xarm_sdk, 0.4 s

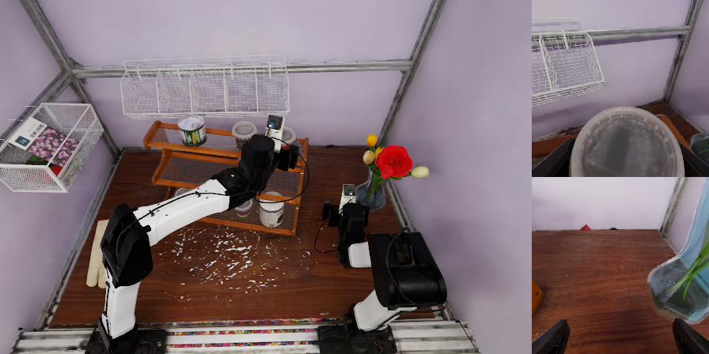R 383 -331 105, 93 -16 -34, -15 -99 7, 92. L 449 -121 332, 90 -41 -15, -41 -91 0, 82. Camera -143 -65 871, 65 -1 -76, -2 -100 0
right.set_servo_cartesian([383.4, -331.1, 104.9, 169.1, -69.6, 1.5])
right.set_gripper_position(850)
left.set_servo_cartesian([449.0, -121.2, 332.3, -180.0, -81.3, -24.2])
left.set_gripper_position(754)

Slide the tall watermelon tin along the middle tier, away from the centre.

right.set_servo_cartesian([383.4, -331.2, 105.1, 169.1, -69.6, 1.5])
left.set_servo_cartesian([452.2, -119.1, 337.3, -178.9, -82.9, -24.8])
left.set_gripper_position(753)
